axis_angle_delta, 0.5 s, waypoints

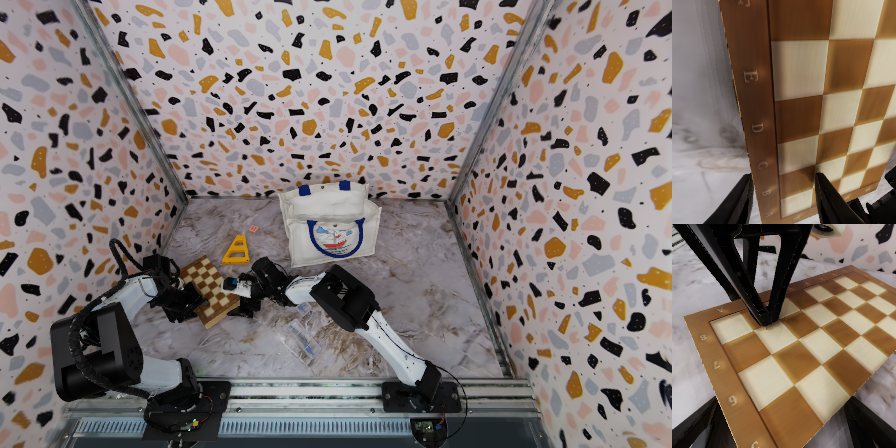R 272 255 17, -5 90 -43, 99 11 11, 88. L 233 340 39, 21 -22 -95, 65 -70 31, 45. Camera -148 -63 884, 65 -1 -76, 0 -100 2

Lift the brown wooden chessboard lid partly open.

right position: -1.0 0.2 -1.3; rotation: -0.99 0.01 0.14 2.1; gripper: 8.8
left position: 1.4 -1.2 1.0; rotation: -0.79 -0.60 -0.12 2.9; gripper: 4.5
